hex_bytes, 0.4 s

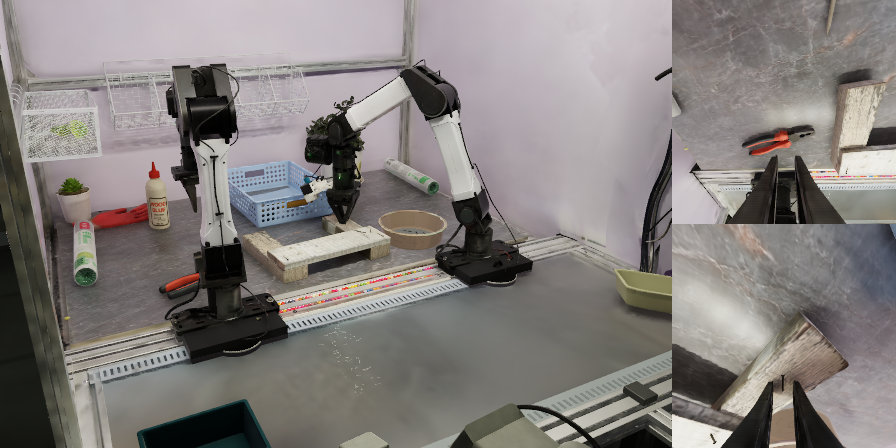R 21 540 1373, 1 100 0, 31 -1 95, 21. L -310 440 1199, 0 100 -1, 91 1 42, 20. Camera 587, 0 38 93, 100 0 0

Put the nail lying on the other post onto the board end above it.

7FC804802800800800D107F27FC7FD8087EA804C99
